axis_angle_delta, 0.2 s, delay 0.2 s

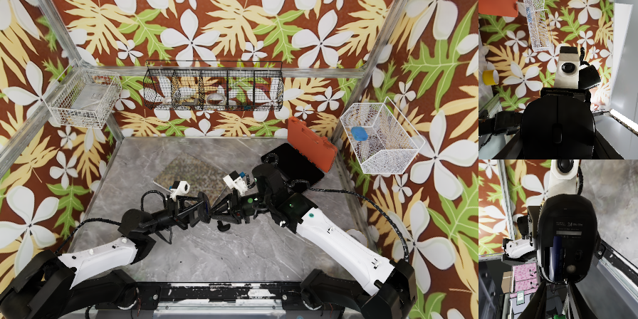R 163 9 293, -10 95 -31, 9 -30 -95, 22. L 198 45 274, 23 -94 26, -4 26 97, 57. Camera -118 -57 882, 63 -1 -78, 0 -100 1

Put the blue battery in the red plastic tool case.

right position: 0.1 0.3 -0.1; rotation: -0.16 -0.22 -0.96 0.4; gripper: 2.1
left position: 0.0 0.0 0.0; rotation: 0.03 -0.04 1.00 0.1; gripper: 3.0
